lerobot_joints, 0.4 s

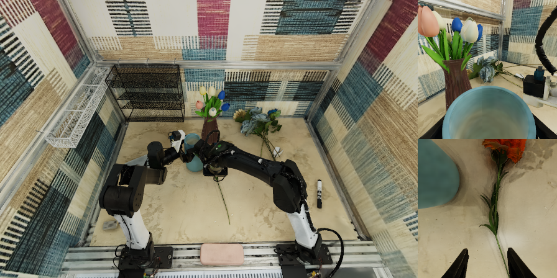R joints 52 123 107 -63 13 53, 321 31 94, 28 -1 -96, -5 -100 -1, 45. L joints -7 104 42 63 48 -1, 423 125 189, 57 -82 0, -82 -57 1, 77. Camera -115 65 884, 62 -1 -78, -2 -100 0
{"right_j1.pos": 51.7, "right_j2.pos": 123.1, "right_j3.pos": 107.3, "right_j4.pos": -63.2, "right_j5.pos": 13.4, "right_j6.pos": 52.6, "right_grip.pos": 48, "left_j1.pos": -7.2, "left_j2.pos": 104.0, "left_j3.pos": 42.4, "left_j4.pos": 62.8, "left_j5.pos": 48.4, "left_j6.pos": -0.6, "left_grip.pos": 83}

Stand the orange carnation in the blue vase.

{"right_j1.pos": 46.6, "right_j2.pos": 126.0, "right_j3.pos": 105.2, "right_j4.pos": -54.1, "right_j5.pos": 11.9, "right_j6.pos": 49.3, "right_grip.pos": 28, "left_j1.pos": -7.2, "left_j2.pos": 104.0, "left_j3.pos": 42.4, "left_j4.pos": 62.8, "left_j5.pos": 48.4, "left_j6.pos": -0.6, "left_grip.pos": 38}
